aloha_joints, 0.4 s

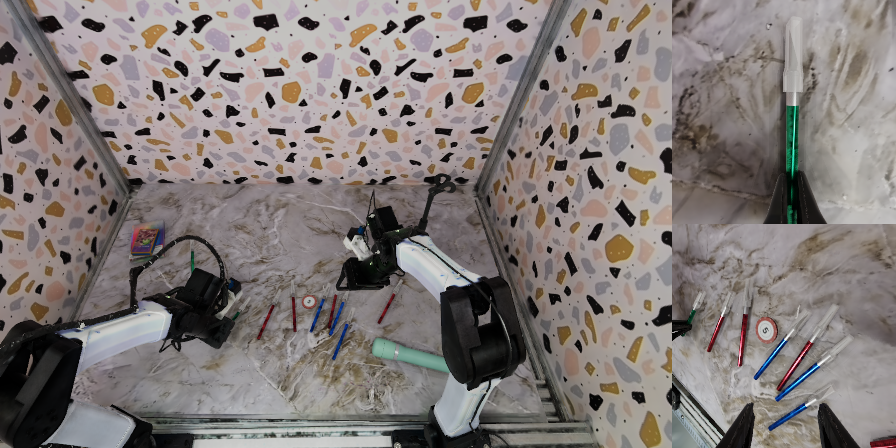R joints 17 100 71 -46 -29 5, 325 -122 100, 8 54 -84, 29 -82 -49, 44. L joints -24 85 38 -25 0 5, 255 182 14, 30 -16 -94, -49 -87 -1, 7. Camera -136 -75 877, 64 -2 -76, -2 -100 1
[-0.421, 1.477, 0.663, -0.440, 0.007, 0.079, 0.07, 0.299, 1.745, 1.238, -0.810, -0.513, 0.086, 0.45]

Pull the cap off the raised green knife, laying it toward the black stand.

[-0.427, 1.412, 0.797, -0.660, 0.019, 0.067, 0.00, 0.328, 1.785, 1.271, -0.724, -0.527, 0.283, 0.45]
